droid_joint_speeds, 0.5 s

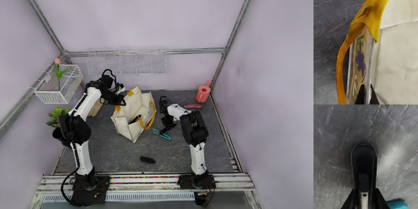R joints 23 118 84 -57 -1 75, 347 -160 19, -1 0 -100, -81 -59 1, 27. L joints -11 119 119 -72 27 5, 439 144 190, 17 -50 -85, -37 -83 41, 5. Camera -124 -86 878, 63 1 -78, -1 -100 -2

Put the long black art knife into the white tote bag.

[0.00, -0.10, 0.25, -0.35, 0.01, 0.00, 1.00, 0.00, 0.00, 0.00, 0.00, 0.00, 0.00, 1.00]
